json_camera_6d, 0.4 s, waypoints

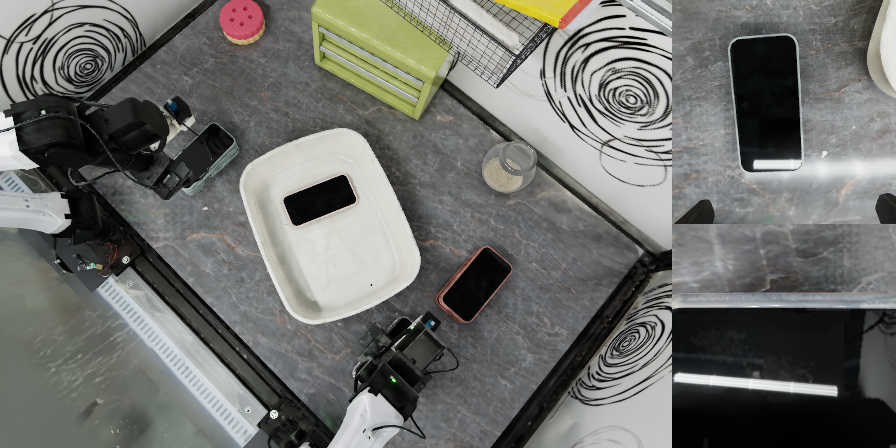R 109 255 850, 15 7 99, 73 66 -16, 93. L -305 -113 806, 22 -1 97, 73 66 -16, 93. Camera 902, 0 -24 -97
{"right": {"position": [0.109, 0.255, 0.850], "rotation": [0.665, -0.746, -0.046, 0.732, 0.662, -0.162], "gripper": 0.093}, "left": {"position": [-0.305, -0.113, 0.806], "rotation": [0.641, -0.753, -0.151, 0.735, 0.658, -0.165], "gripper": 0.093}}

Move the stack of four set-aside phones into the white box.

{"right": {"position": [0.109, 0.255, 0.848], "rotation": [0.664, -0.746, -0.047, 0.732, 0.662, -0.162], "gripper": 0.062}, "left": {"position": [-0.305, -0.113, 0.806], "rotation": [0.641, -0.753, -0.151, 0.735, 0.658, -0.165], "gripper": 0.094}}
